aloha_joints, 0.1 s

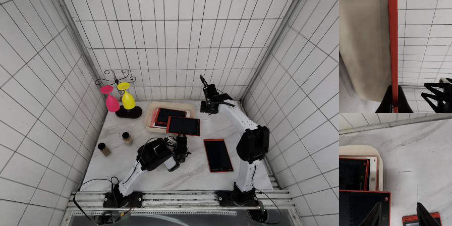R joints 17 113 106 -54 11 23, 476 -187 196, 51 -3 -86, -13 -99 -3, 49. L joints -57 133 52 78 -50 -92, 371 -28 86, 99 -12 -3, 3 0 100, 5. Camera -119 51 892, 63 0 -77, -1 -100 -1
[-0.992, 2.315, 0.914, 1.356, -0.881, -1.599, 0.05, 0.305, 1.968, 1.856, -0.945, 0.193, 0.395, 0.53]

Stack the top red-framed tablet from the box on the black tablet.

[-1.001, 2.233, 0.870, 1.296, -0.866, -1.589, 0.00, 0.306, 1.960, 1.858, -0.944, 0.191, 0.401, 0.54]
